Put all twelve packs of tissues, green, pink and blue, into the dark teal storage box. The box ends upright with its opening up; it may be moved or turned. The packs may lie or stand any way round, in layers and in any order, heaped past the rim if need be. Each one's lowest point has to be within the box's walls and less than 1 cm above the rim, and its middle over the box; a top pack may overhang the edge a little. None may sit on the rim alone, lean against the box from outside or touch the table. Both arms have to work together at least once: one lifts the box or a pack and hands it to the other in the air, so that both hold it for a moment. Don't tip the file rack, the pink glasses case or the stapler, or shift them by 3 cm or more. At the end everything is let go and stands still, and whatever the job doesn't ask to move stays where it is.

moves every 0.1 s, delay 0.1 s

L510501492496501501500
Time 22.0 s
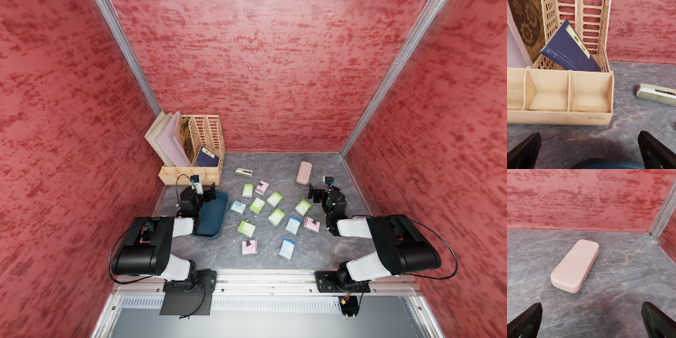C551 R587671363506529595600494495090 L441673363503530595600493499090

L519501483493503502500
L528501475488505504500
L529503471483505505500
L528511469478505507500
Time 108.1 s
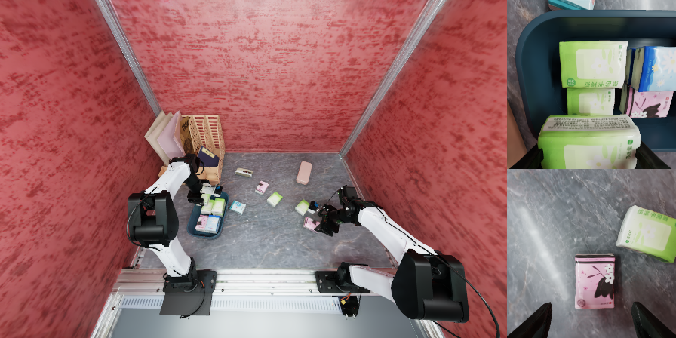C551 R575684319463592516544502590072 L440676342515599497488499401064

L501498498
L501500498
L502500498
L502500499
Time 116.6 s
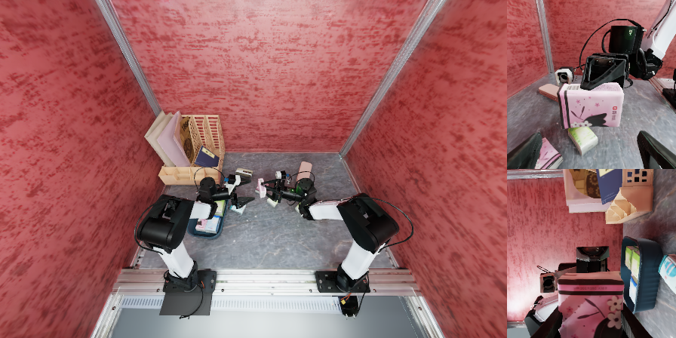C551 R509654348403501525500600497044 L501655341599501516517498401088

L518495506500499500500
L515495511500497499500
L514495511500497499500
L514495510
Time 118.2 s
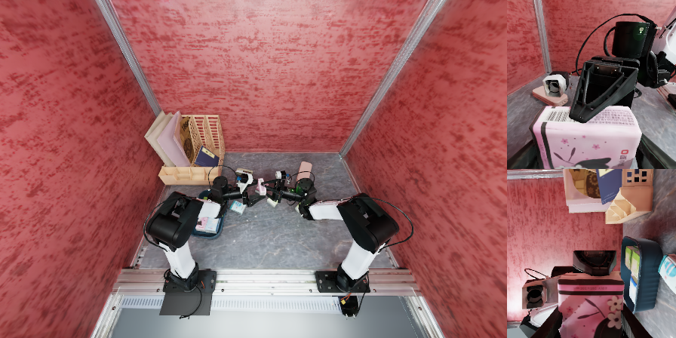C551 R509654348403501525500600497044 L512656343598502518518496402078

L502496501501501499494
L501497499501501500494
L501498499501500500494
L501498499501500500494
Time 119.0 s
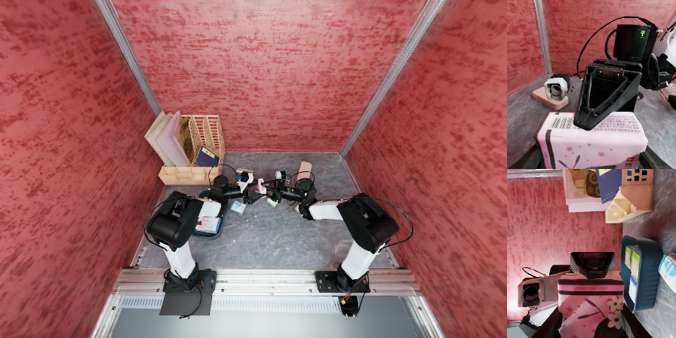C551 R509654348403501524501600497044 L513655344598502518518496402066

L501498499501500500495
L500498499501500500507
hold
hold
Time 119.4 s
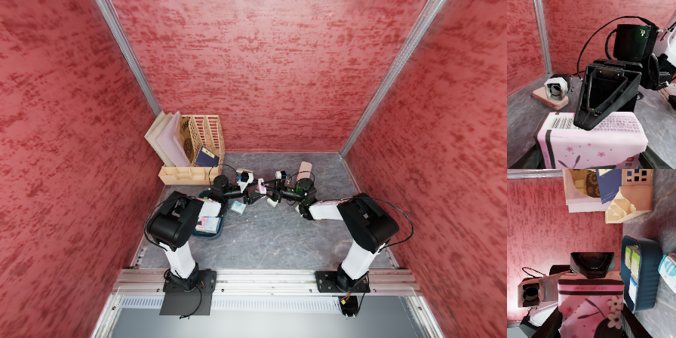C551 R509654348403501524501600497044 L513655344598502518518496402066

hold
hold
hold
hold
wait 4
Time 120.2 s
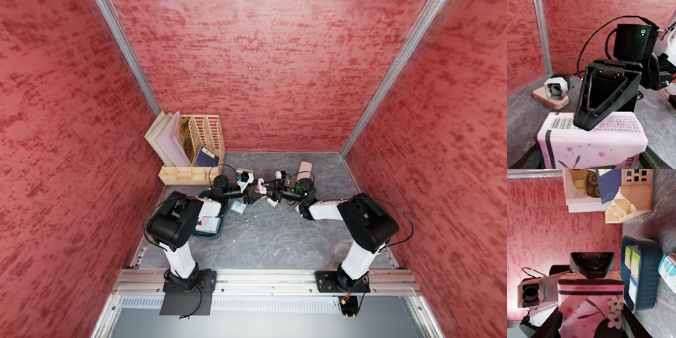C551 R509654348403501524501600497044 L513655344598502518518496402066

hold
R500500500500501500540
R500500500500501500540
R500500500500500500530
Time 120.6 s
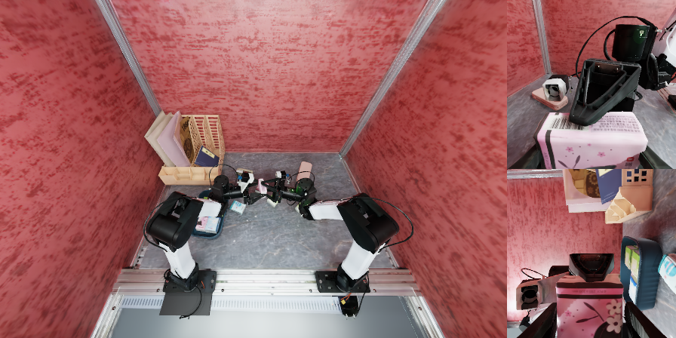C551 R509654348403501525501600497070 L514654343599502517517496402066

R500500499500500500508 L496502504
L496503504
L497503503
L498504503
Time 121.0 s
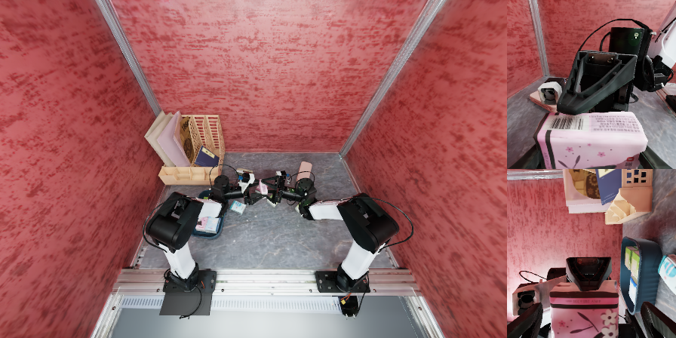C551 R510654348403501525501600497089 L514654342599501516516497401066

L498504503
L498504503
L498504502
R513500501 L499504502
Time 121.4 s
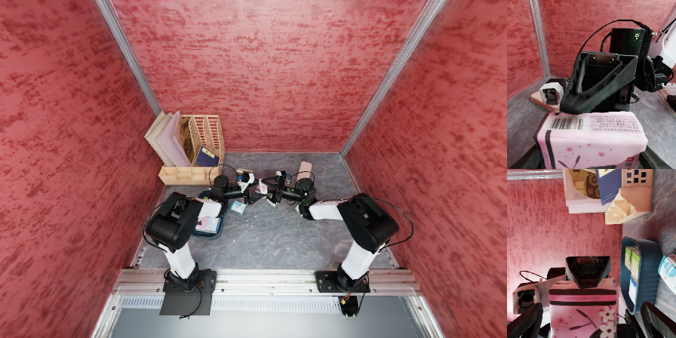C551 R510654348403501525501600497089 L514653343599501517517498401066

R525501503 L500504501
R535503503503498495500 L487504498
R541502503506496491500 L474505496499500502500
R536501497511493486500 L463507491499502509500
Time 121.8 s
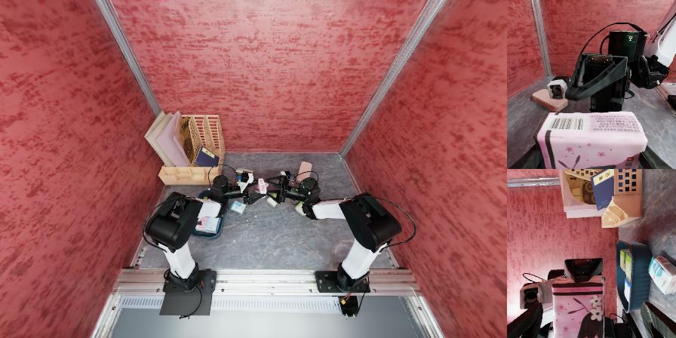C551 R517656351404504527503600496089 L512655343598502518518496402066

R530506491512490482500 L461503486500505515500
R525512490512488479500 L465502480501508521500
R524516490512488478500 L468510477499509525500
R525519489511489477500 L469520476496509527500
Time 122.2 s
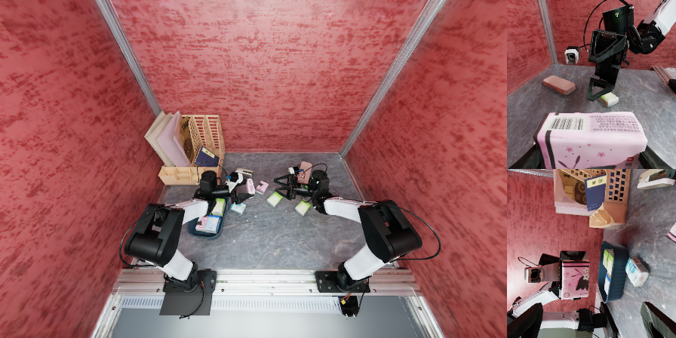C551 R527656352404517524520598509089 L499654343597514520520502402065

R526522486510489477500 L465527471493509530500
R527522485510489477500 L460526467493509532500
R528521485510489477500 L457521465494509533500
R528521485511490477500 L456519463495510534500
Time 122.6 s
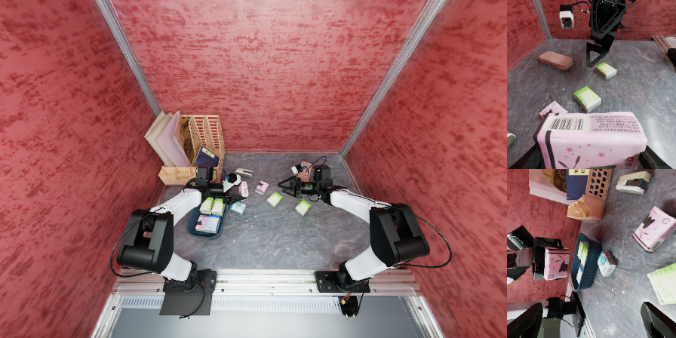C551 R534661351409536519540589523089 L490659342592537516515505401065

R528520486511490477500 L457518461495510534500
R528519487512491477500 L459518460494510532500
R529517488512491477500 L461516462494509531500
R529516490512492477500 L460512466495508530500
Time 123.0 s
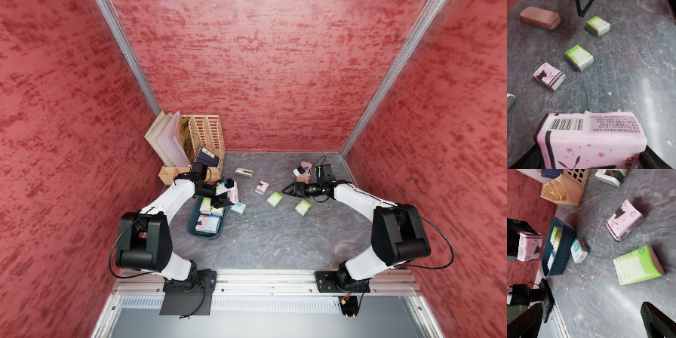C551 R541668349418554516556574537089 L476665336576564510507507400065

R529514491513492477500 L461509470496508529500
R530512493513492477500 L460507472496507529500
R530512494513492478500 L460507473496507529500
R530513494513492478500 L459507473496506529500
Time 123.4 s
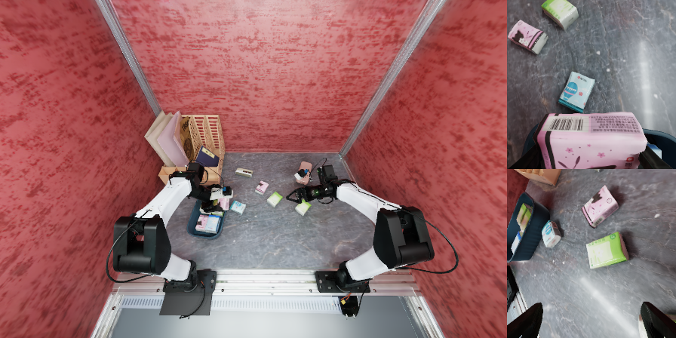C551 R549673347431570518568554550089 L465670331555583505500507400065

R530514493513492477500 L459506474497506529500
R530516491512493477500 L458505475497506529500
R530517490510493478500 L459506474496506528500
R523513492507495484500 L469505476495504521500
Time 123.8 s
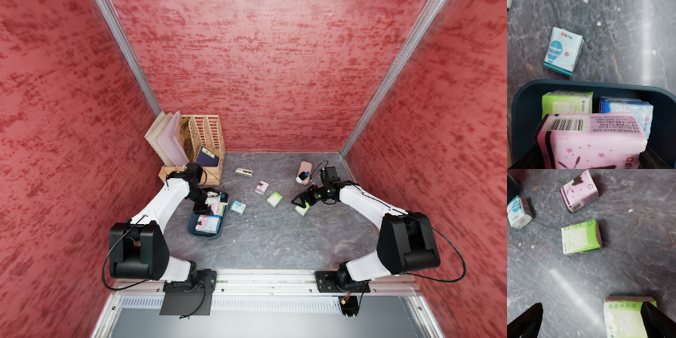C551 R556677346446581524573530562089 L453672328530595505493507400065

R521511495506496486500 L473506475494504518500
R519510496506497488500 L476505476494503516500
R518508496506497489500 L478504477494503515500
R516507497506498490500 L480502478495503513500
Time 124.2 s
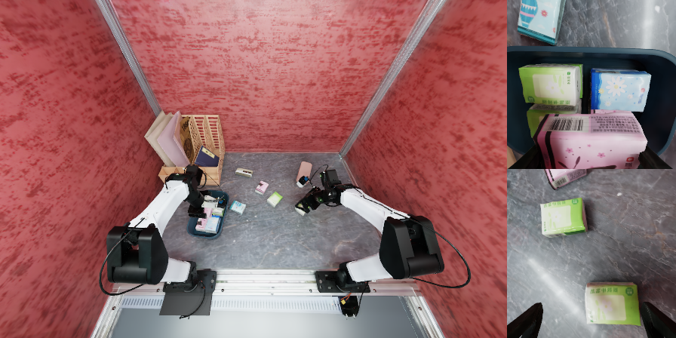C551 R562681344457586527572515567089 L445674325512599504490505401065

R512503498504498494500 L486500481495503509500
R511503499503499496500 L489499482495503506500
R510503498502500497500 L490499483495502505500
R511504497502500497500 L490500482495502504500
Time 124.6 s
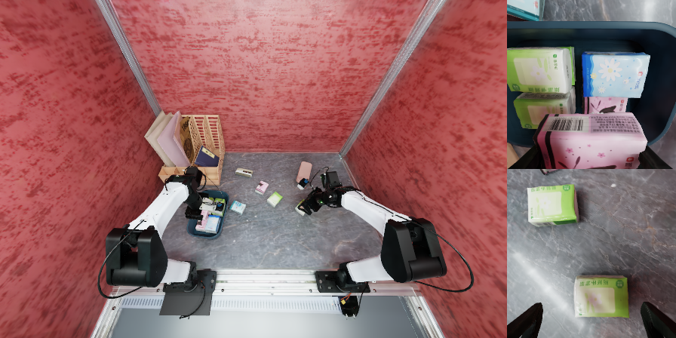C551 R565682344463588530571506570089 L441675324504600503488504401065

R510504496 L490500481495502504500
R510503497502500498500 L490500482496502503500
R509502497 L492499484496501503500
R506501497 L494498486497501502500
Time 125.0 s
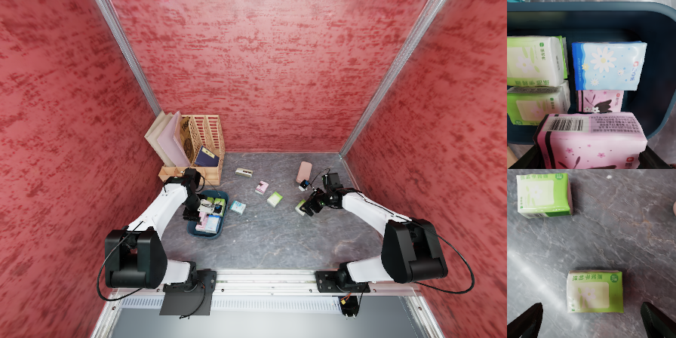C551 R567684344466589531571503570089 L438676322501600502488502401065

R504500498 L497497487497501501500
R503499498 L499497487496501500500
R502499497 L499497487496501500500
R502499497 L500497487496501500500
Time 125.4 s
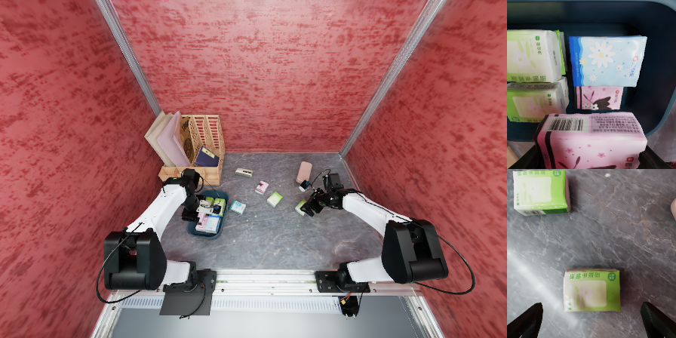C551 R568684344467589532571501571089 L437676322500600503488503401065

R502499497 L500497487496501500500
R502499497 L500498488496501500500
R501500497 L500499490496501500500
R499501498 L500500493497501500500
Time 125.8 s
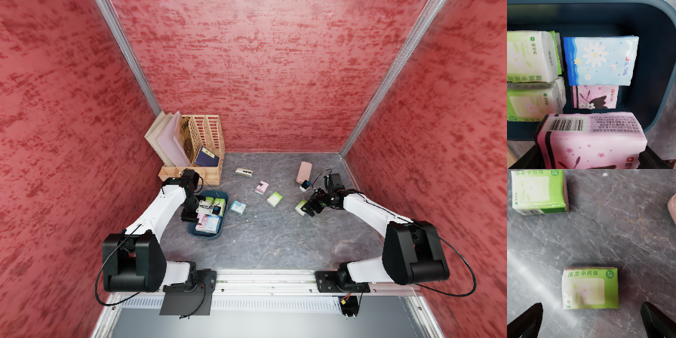C551 R569684344467589533571501570089 L437675320500600502487501401065

R498500498 L500500496
R498500498
R498500499
R498500499
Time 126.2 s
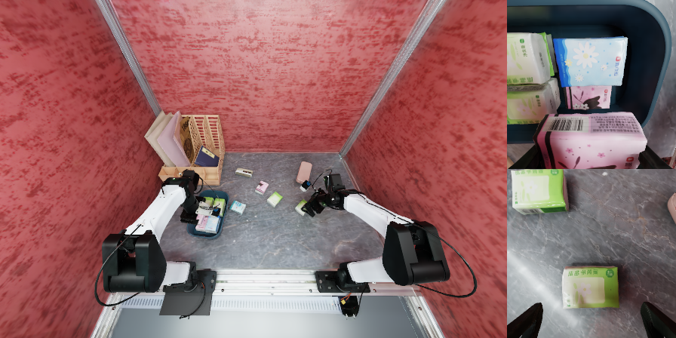C551 R569684343467589533571501570089 L437675318500600499486499401065

hold
hold
hold
L499514501501499500500
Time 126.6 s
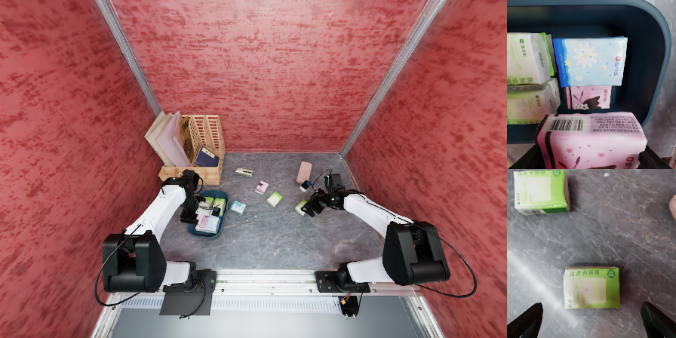C551 R569684343466588532571502570089 L437675318500600499486499401065

L498527501501498500500
L498535502
L499534508502498500500
L500527512503499501500
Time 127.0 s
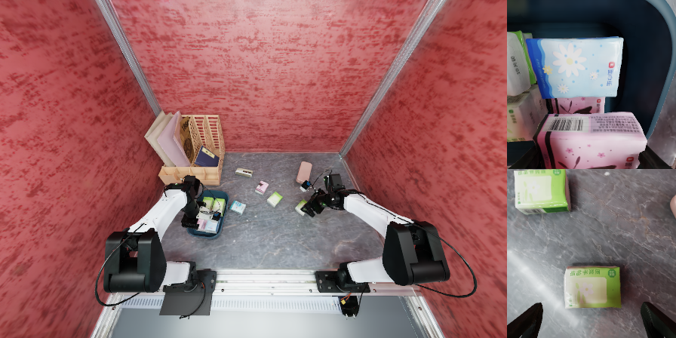C551 R569684343466589532571502570089 L436683315500600497487497401065

L500521512504499501500
L500513511504499500500
L501508509503499500500
L501505508502499500514
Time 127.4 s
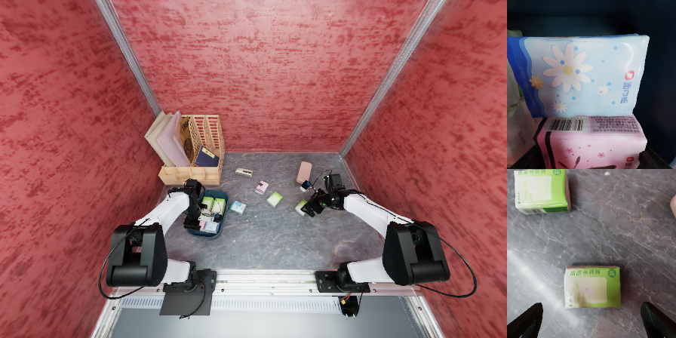C551 R569684343466589532571502570089 L436689317499600499487498401065

L501505505501499500512
L501505503500499500507
L501505503
L501504502
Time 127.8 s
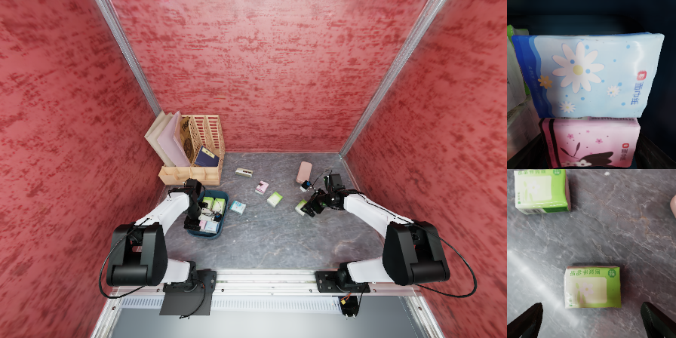C551 R569684343466589532571502570089 L436689318499600500487500401077

L501502502
L500486501
L500472500
L506457503
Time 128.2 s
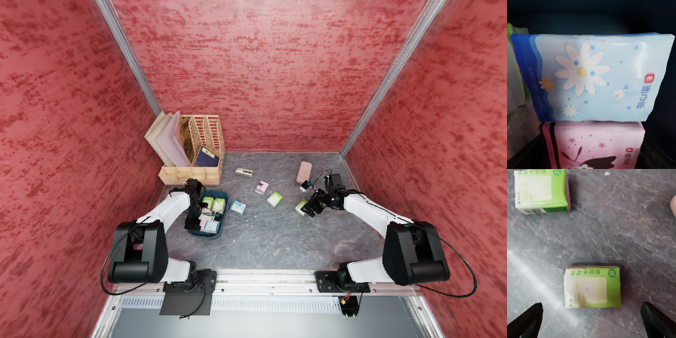C551 R569684343466589532571502570089 L436689318499600499488499401077

L511448506
L520453506500502500495
L526462503498503500495
L530470503497504500495
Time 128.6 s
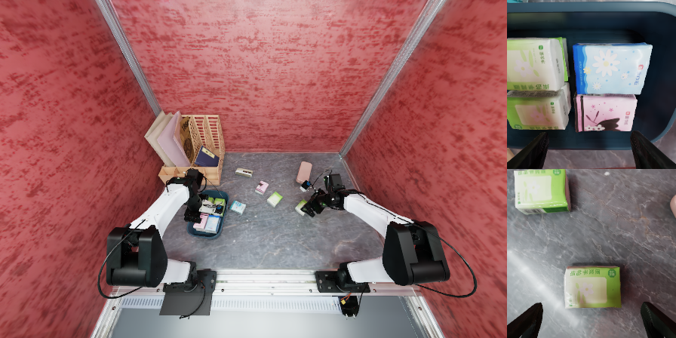C551 R569684343466589532571502570089 L440676323499600503486503401074

L530474505496504500500
L531479508496504501500
L532481510497504501500
L534487511498504501500
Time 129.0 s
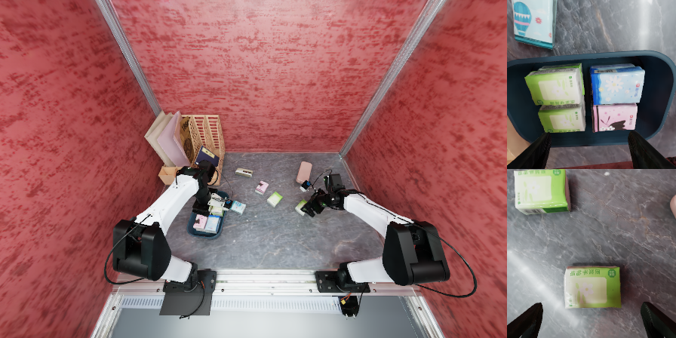C551 R569684343466589532571502570089 L451669327500600501480501402071

L534492512498504501500
L534500513499504501500
L534505514499504500500
L532511514500504500500
